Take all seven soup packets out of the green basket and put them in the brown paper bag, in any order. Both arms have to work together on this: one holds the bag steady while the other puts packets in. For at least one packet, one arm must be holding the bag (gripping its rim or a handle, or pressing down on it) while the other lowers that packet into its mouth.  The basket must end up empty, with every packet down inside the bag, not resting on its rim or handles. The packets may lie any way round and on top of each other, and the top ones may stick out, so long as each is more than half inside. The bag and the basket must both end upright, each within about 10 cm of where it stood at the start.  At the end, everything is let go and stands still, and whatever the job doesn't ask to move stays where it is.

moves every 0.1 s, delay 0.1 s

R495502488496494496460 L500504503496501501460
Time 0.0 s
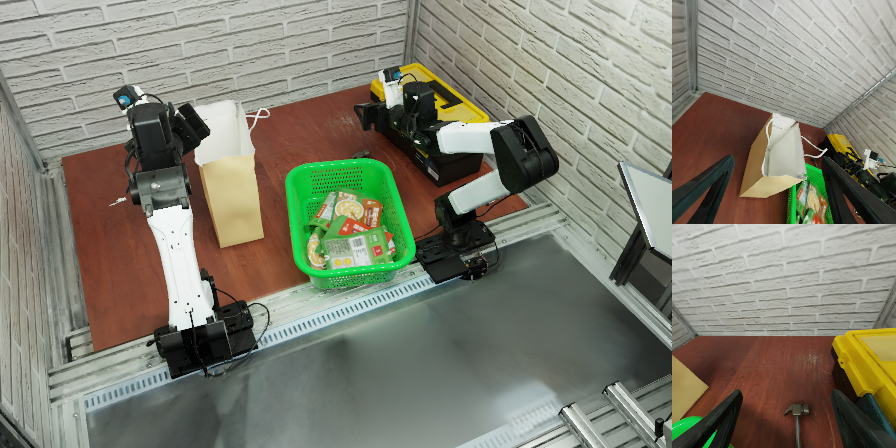C546 R524702555446518582584508553088 L425657471486520597586453522089

R490503475492488492460 L500509505493502501460
R486502465489484490470 L501512508490503502475
R482499459489480489490 L501512509489503504500
R481505457487479487495 L502510508489504505500
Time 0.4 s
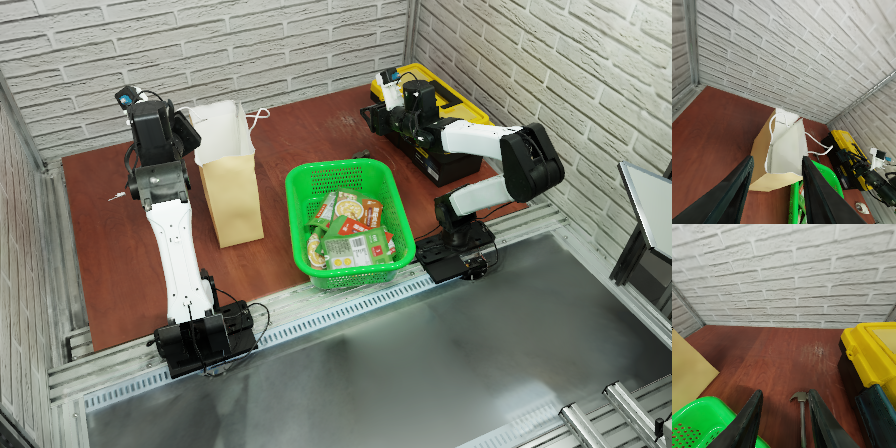C546 R522703549440527576580508560042 L425661473487528595585454525047

R483512456485478485500 L501509506489503505500
R483513454484478484500 L499509505489502505500
R485512453485478484500 L500510505489503506500
R485511453485478485500 L499511506489503506500
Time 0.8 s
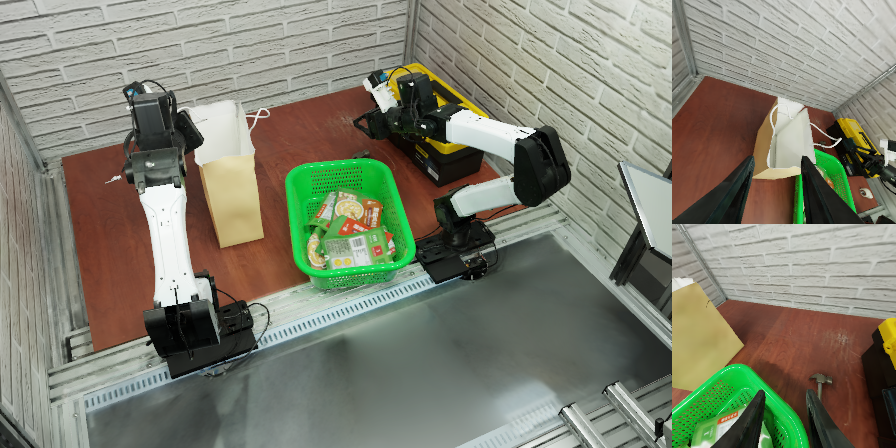C546 R517704537431544558567508574040 L426665476490539592587459527047

R486512453485478485500 L499511506489503506500
R487511453485479485500 L499510506489503506500
R488509453485479485500 L500509506490503505500
R488507453486479486500 L500508505490503505500
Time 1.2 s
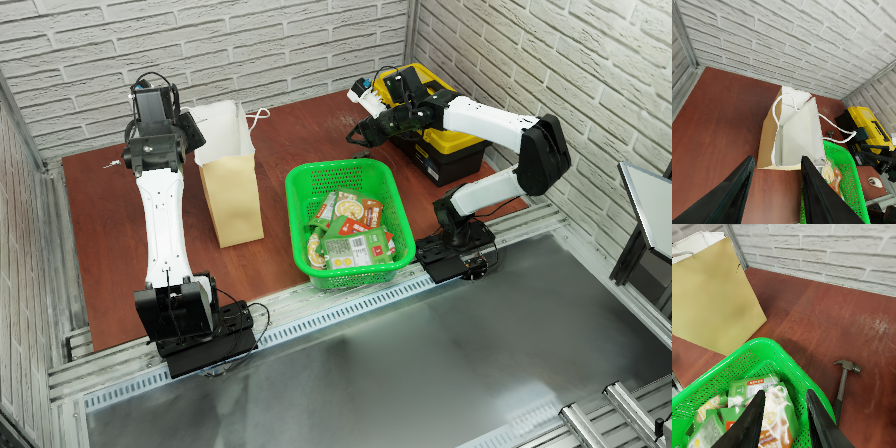C546 R511706525429561535552511585040 L426670479492550586589465528047

R489507454486479486500 L499509505490503505500
R490507453486479487500 L499509505489504506500
R490506454486479487500 L499509505489504506500
R490504454485479487500 L500509505489504506500
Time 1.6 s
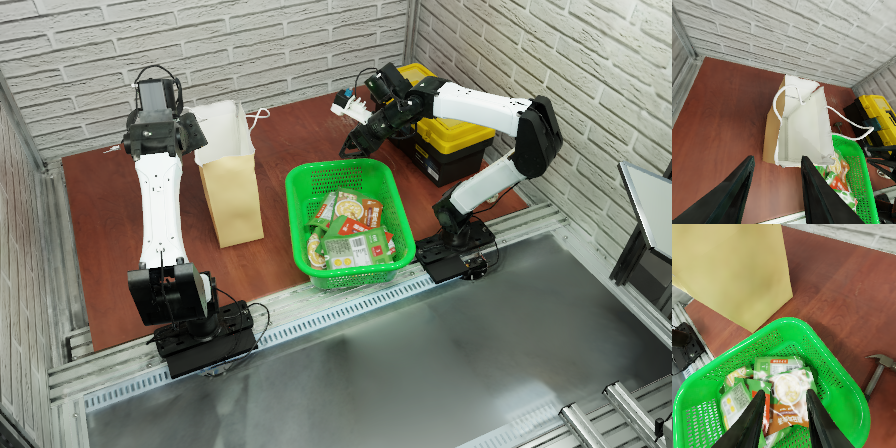C546 R507708512433574512536518592040 L426674481493560580591471530047

R490503454485479487500 L500509505489504505500
R491503453485479487500 L500509505490503505500
R492503452485478488500 L499509505490503505500
R493502455486479488500 L500508504490503505500
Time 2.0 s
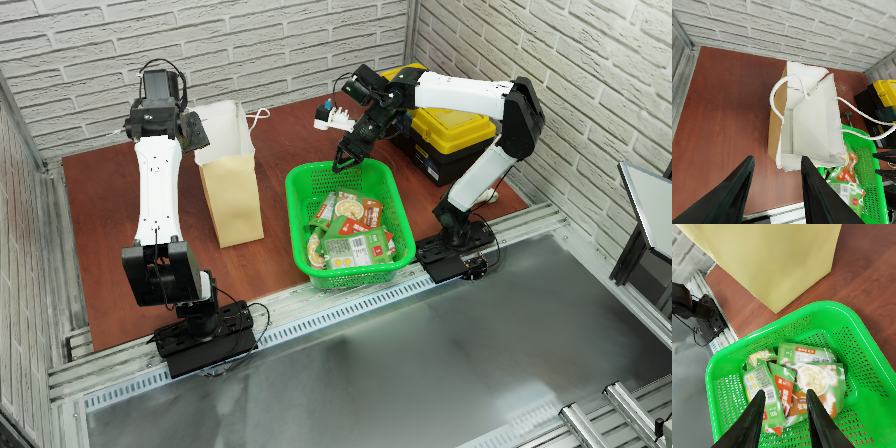C546 R502710500444582489521527594040 L427679484494569572593477529047

R495501459487482490500 L499506503491503505500
R497500465489484491500 L499504502493503505500
R501498474491489494500 L498502500496502504500
R501498478492490495500 L499499499497502504500
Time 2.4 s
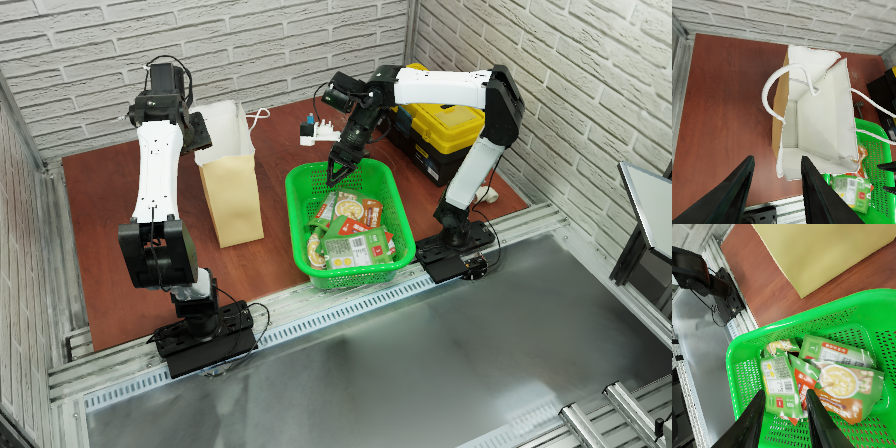C546 R498712490456585472509535593040 L427683486494577564594483529047

R501497480493491496500 L499497500498502503500
R499497479493491496500 L499498501497502503500
R499497481494491496500 L499499501497502503500
R500497482494492497500 L499499500497502503500
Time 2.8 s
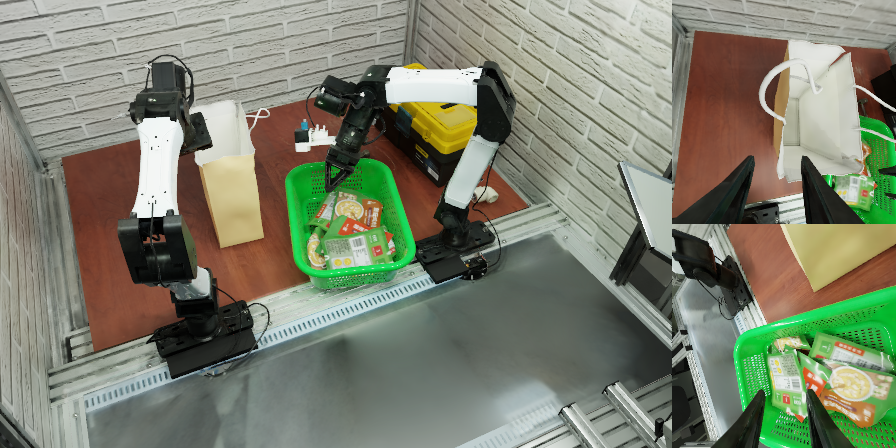C546 R498712486461585465505540592040 L427684487494579561594484529047

R500497483494492497500 L499498500498502503500
R500497483494492497500 L499498500498502503500
R500497484495493497500 L499498500498502503500
R501497487495494498500 L499497500499502503500
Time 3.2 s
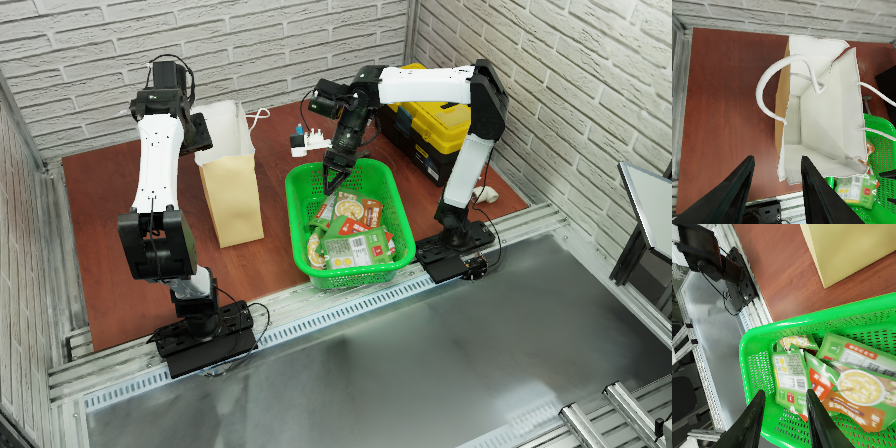C546 R497712483465585461502542591040 L427685487494580559595486529047

R503497489496496498500 L499496500
R503496491497497499500 L499495499
R502496492497497499500 L500495499
R502496492497497499500 L500495499
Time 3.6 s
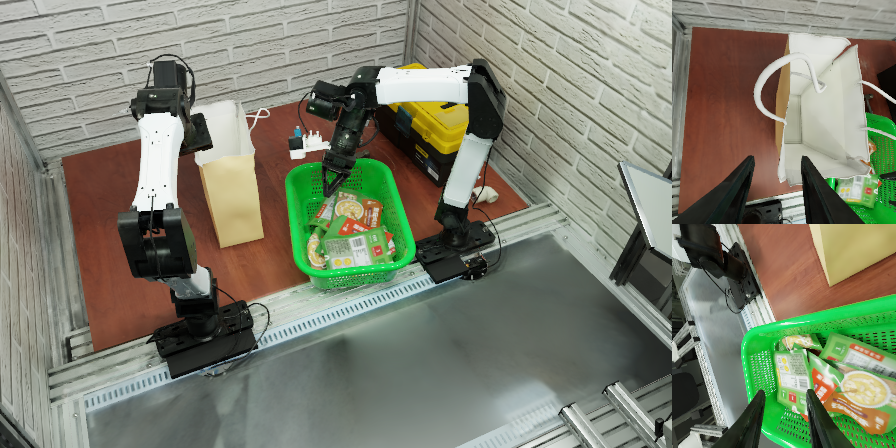C546 R497712482467585459501543590040 L427685487494581559595487528047

R502496493497497499500 L499496500
R502497494497497499500
R502499495
R501500497
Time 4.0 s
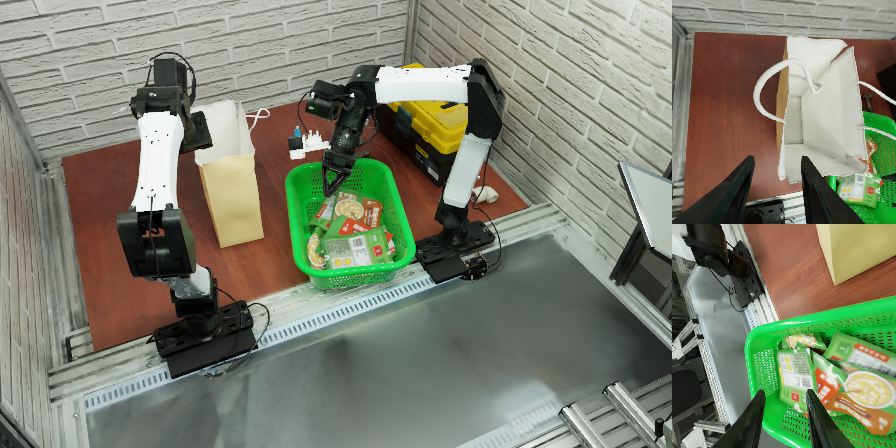C546 R497711481468584457499545589040 L427684487493581559596488527047

hold
hold
hold
hold
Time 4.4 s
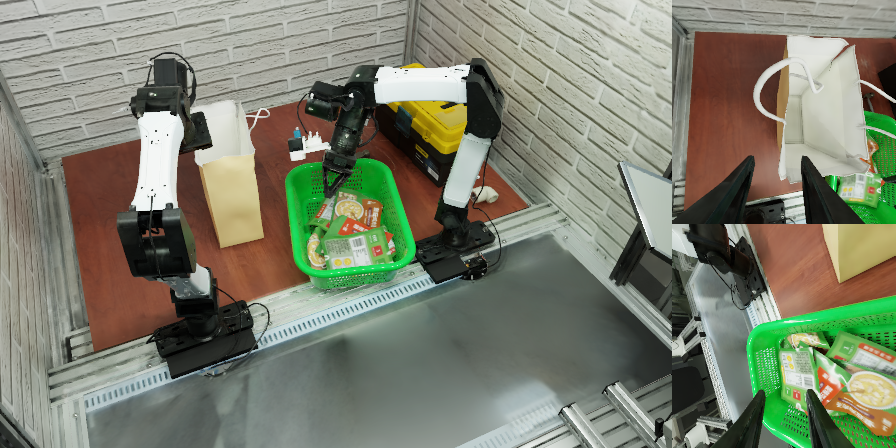C546 R497711480469584456499546589040 L427684487493581559596489527047

R500515500494500500500 L501507504500498499486
R501530499488500500500 L501514508500497499486
R501531499488501500500 L501515508500497499492
R501535500487501500500 L501519511500496499493
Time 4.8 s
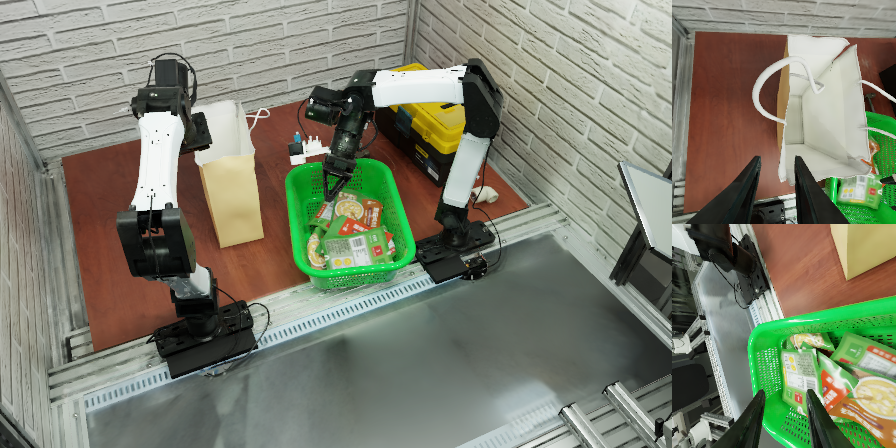C546 R498716479470581450498552586040 L427686487493581558596489527033

R497530500487500503500 L501517512501496499494
R497528500488500503500 L500516513502496499500
R498527500491500503500 L499513511502497499500
R498522500494500504500 L499509510502497499500
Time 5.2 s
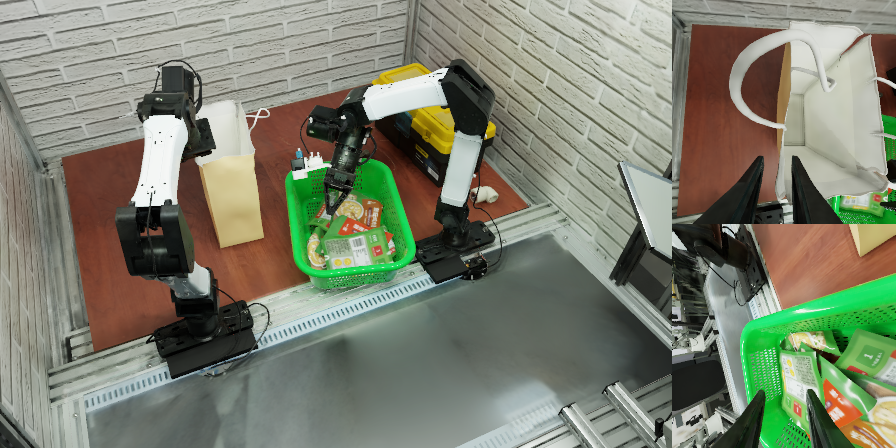C546 R498726479471575441500562578040 L427690489491582557595490529027

R498519501496501503500 L500507509502498499500
R499517502497501502500 L500508508
R500516502 L500509507
R501514501 L500509506
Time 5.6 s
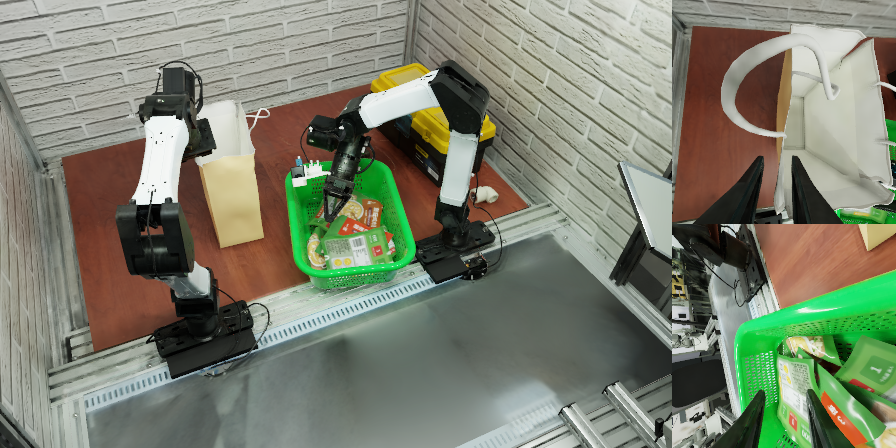C546 R497730478470572438498565576040 L427691491491581558595489530027

R502514502498501500500 L500508506
R503514502 L500508505
R503514502 L500508505
R504511501 L500508504
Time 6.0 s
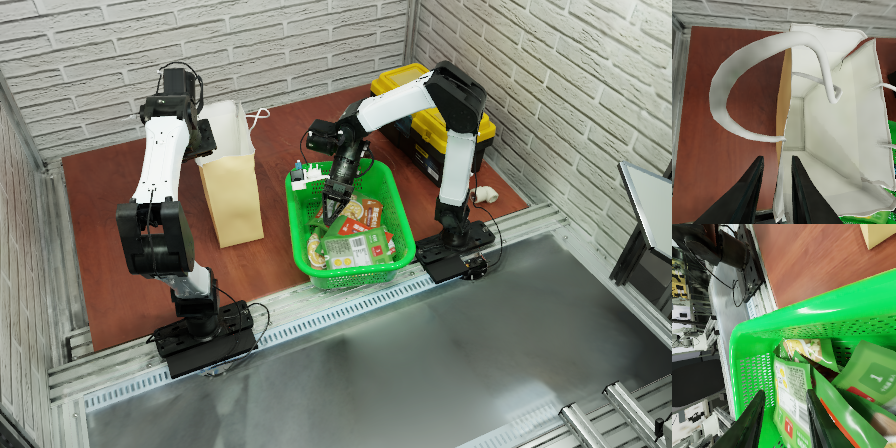C546 R497733478469571437497565576040 L427692492491581558595489530027

R504508501 L500507504
R504506501 L500507503
R504506501 L500506503
R505506501498502499500 L500506503500499499473
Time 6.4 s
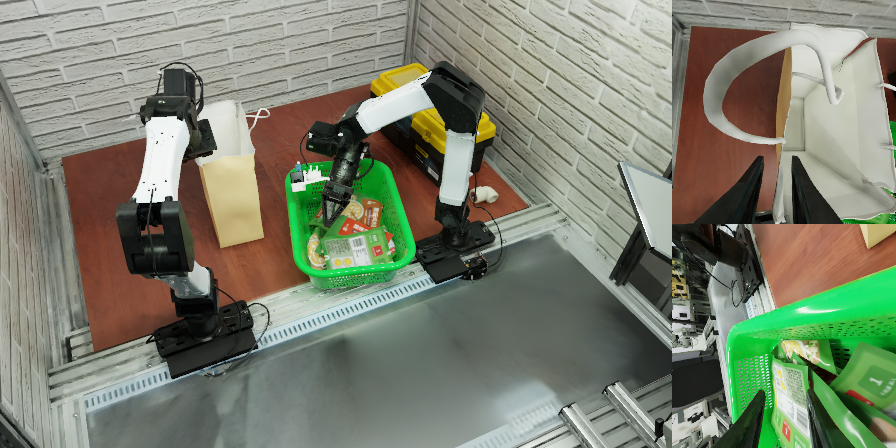C546 R496734478469571437497565576040 L427692492491581558595489530027

R504505501 L500504502500499499473
R502503501 L501502502501499499490
L500502501
L500502501
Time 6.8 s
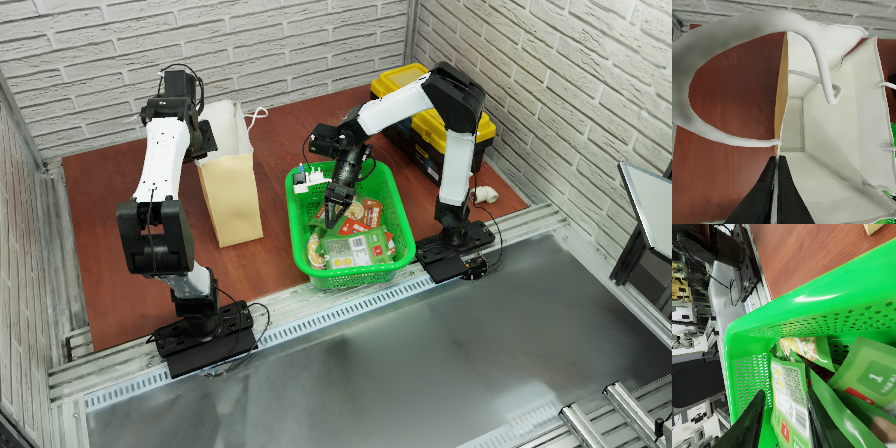C546 R498736479469571436498566575040 L427693492491581558595488530002

L500502500
L500502501
L500502501
L500502501
L500502501
L500502500
hold
L500502501
L500502501
hold
L500502500
R501505499 L500502501
R501510497 L500502501
R501515496499500499500 L500502500
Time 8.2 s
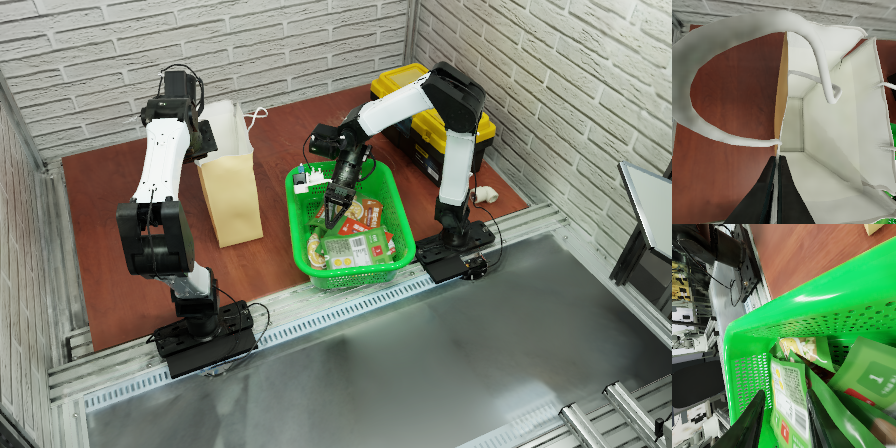C546 R498736478469570436498567574040 L427693492491580559595488530002

R499516496 L500502501
R497512498 L500502500
R496508499 L500502500
R496503493 L500502500
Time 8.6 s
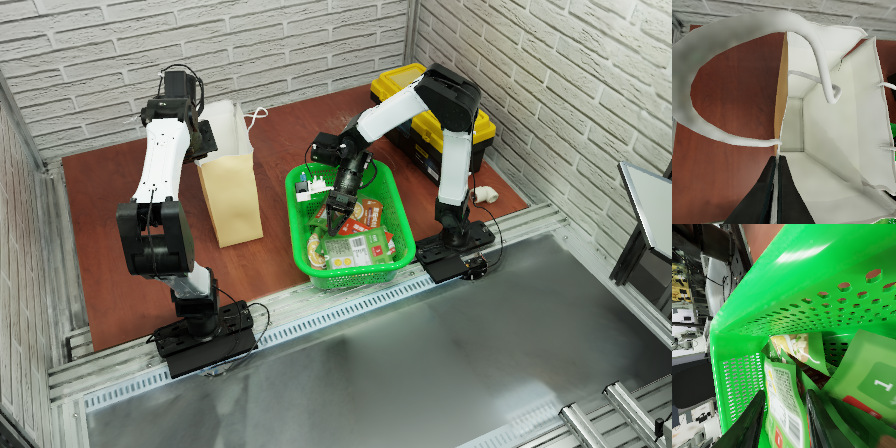C546 R499741478470570436501568574040 L427693492491580559595488530002

R497501487 L500502500
R498500482
R498498481 L500502500
R497495488502500502460 L500502500
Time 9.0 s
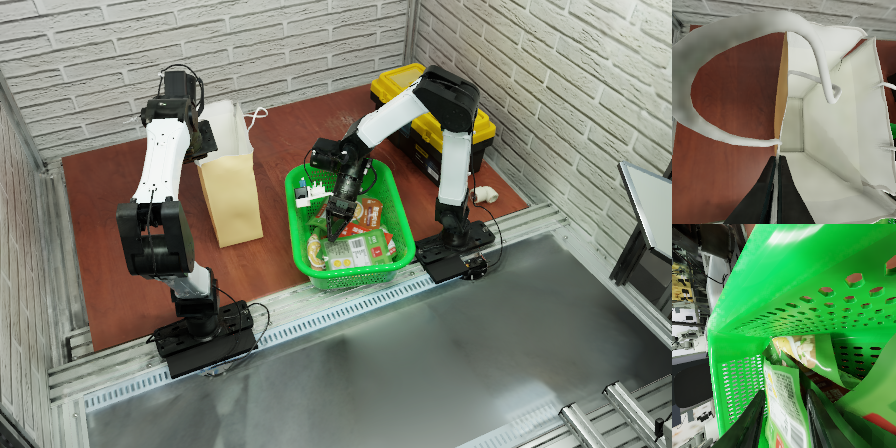C546 R499743474470569435500569573040 L427693492491580559595488530002

R498494494502500501460 L500502500
R499492496502500501482 L500502500
R503500501507499497491 L500502500
R503498501509499497493 L500502500
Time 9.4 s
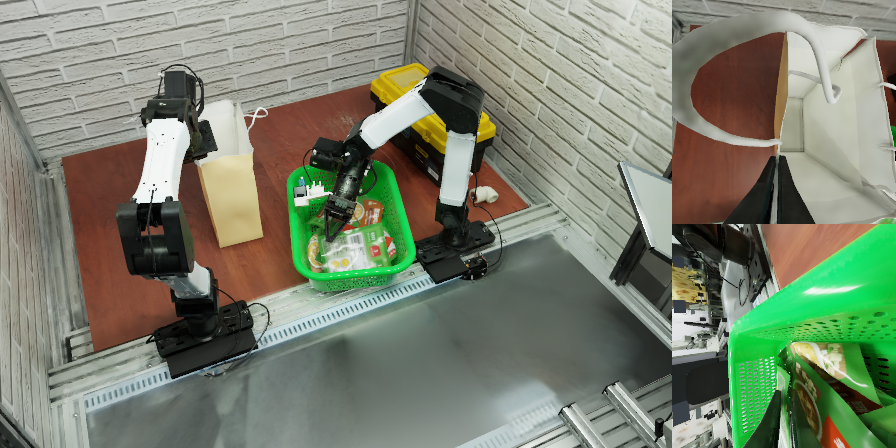C546 R497739470467563430498574568007 L427693492491580559595488530002

R503494500510499497494 L500502500
R503489498510499498494 L500502500
R503485497511500497495 L500502500
R503480493511501497500
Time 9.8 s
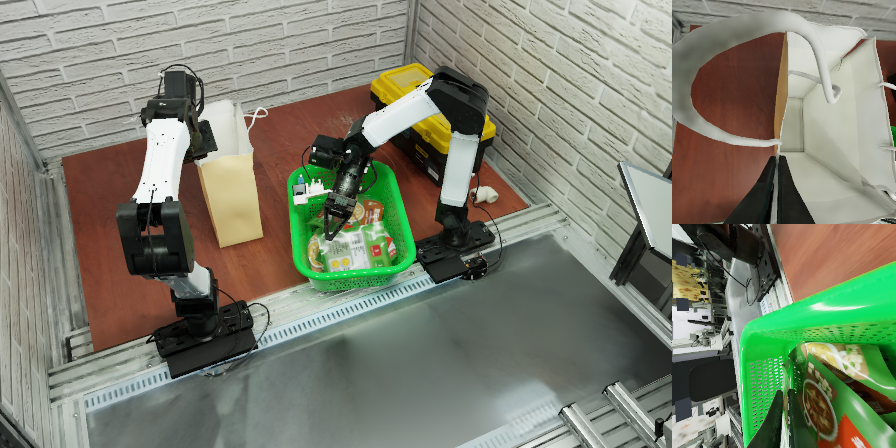C546 R497735468468563430497573568004 L427693492491580559595488530002

R502473488509501498500 L500502500
R501464488506501499500 L500502500
R501458491503501498497 L500502500
R502468495502502498497
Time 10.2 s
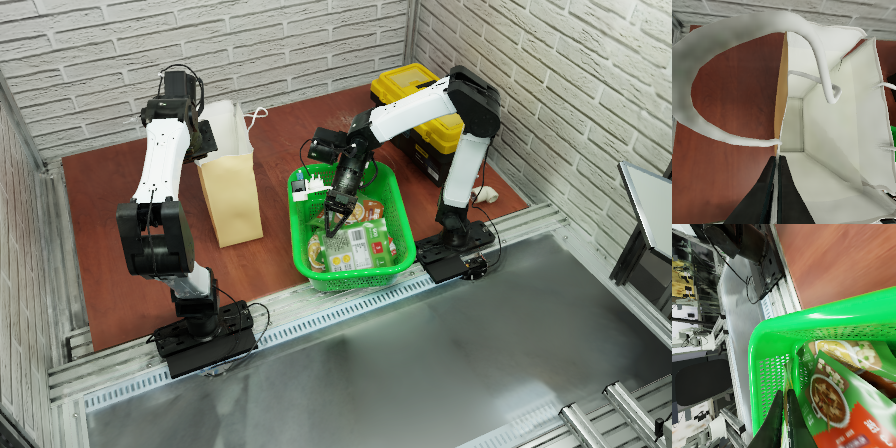C546 R498728465469569435497568573003 L427693492491580559595488530002

R503480497 L500502500
R504491498 L500502500
R502493499 L500502500
R501492498
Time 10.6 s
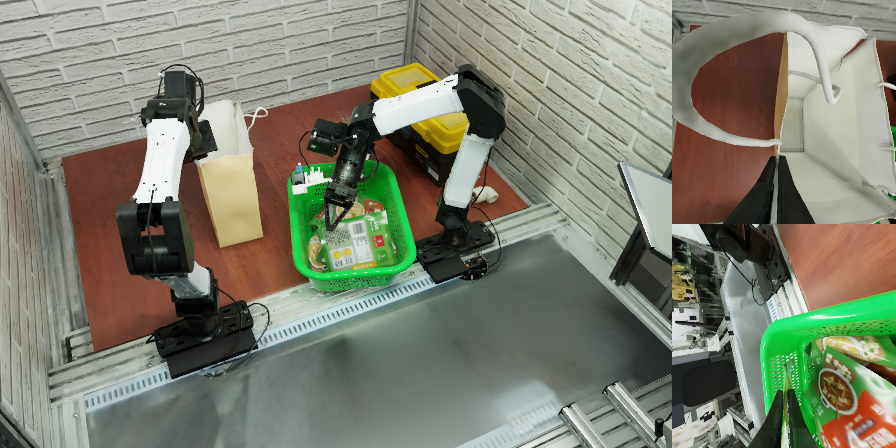C546 R498724465469570435500568573003 L427693492491580559595488530002

R500492498 L500502500
R499493498 L500502500
R499496500
L500502500
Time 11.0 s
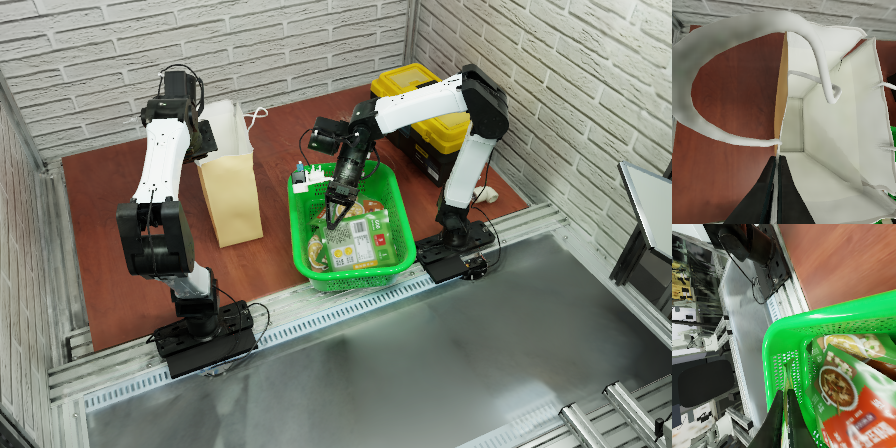C546 R499722464470571436499567574003 L427693492491580559595488530002

L500502500
L501502500
L501502500
L500502500
L500502500
L500502500
hold
R498494502506497505497 L500492506498502501499
R498488503512494509497 L500481511498504503499
R498484505518492513497 L501475523497510509499
